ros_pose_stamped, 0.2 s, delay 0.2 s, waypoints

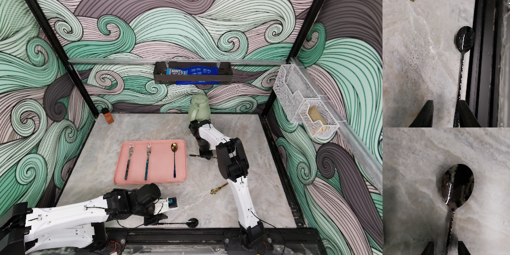R 406 -165 17, -1 -27 -96, -100 -3 1, 33. L 91 44 82, 8 -53 -84, -99 -12 -1, 33. Camera -116 -58 877, 65 -1 -76, -1 -100 1
right_pose: {position: {x: 0.4062, y: -0.1646, z: 0.0167}, orientation: {x: 0.711, y: -0.690, z: 0.093, w: 0.101}}
right_gripper: {position: 0.0326}
left_pose: {position: {x: 0.0915, y: 0.0441, z: 0.0821}, orientation: {x: 0.718, y: -0.636, z: 0.215, w: 0.181}}
left_gripper: {position: 0.0326}

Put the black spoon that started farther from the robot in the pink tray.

right_pose: {position: {x: 0.4062, y: -0.1626, z: 0.0147}, orientation: {x: 0.708, y: -0.693, z: 0.088, w: 0.099}}
right_gripper: {position: 0.0334}
left_pose: {position: {x: 0.0735, y: 0.0402, z: 0.0741}, orientation: {x: 0.690, y: -0.670, z: 0.193, w: 0.192}}
